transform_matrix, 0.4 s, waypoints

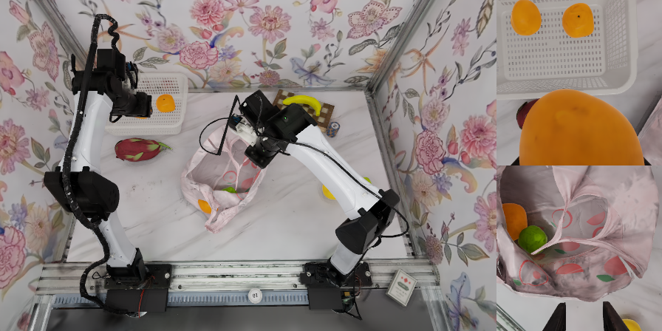R 294 -65 253, 27 19 -95, 77 -63 9, 30. L 460 302 243, 42 1 -91, -4 -100 -3, 68. Camera -89 -37 931, 46 0 -89, -1 -100 -1
right matrix: 0.575 0.774 0.265 0.294 0.757 -0.626 0.188 -0.065 0.312 0.093 -0.946 0.253; gripper: 0.030
left matrix: 0.907 -0.040 0.419 0.460 -0.050 -0.999 0.012 0.302 0.418 -0.032 -0.908 0.243; gripper: 0.068

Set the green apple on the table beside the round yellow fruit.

right matrix: 0.067 0.988 0.136 0.296 0.946 -0.107 0.306 0.018 0.317 0.108 -0.942 0.253
left matrix: 0.908 -0.021 0.419 0.531 -0.024 -1.000 0.001 0.362 0.419 -0.011 -0.908 0.182; gripper: 0.063
